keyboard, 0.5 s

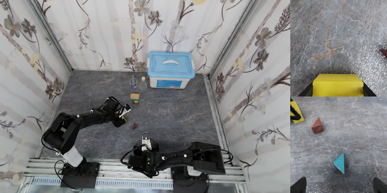R 22 905 249, -8 65 76, 99 -1 11, 93. L -134 948 427, 39 88 27, 57 -1 -82, 59. Camera 974, 2 84 54, 100 -2 0

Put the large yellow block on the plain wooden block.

L> d33 r46 w46 q20 x11
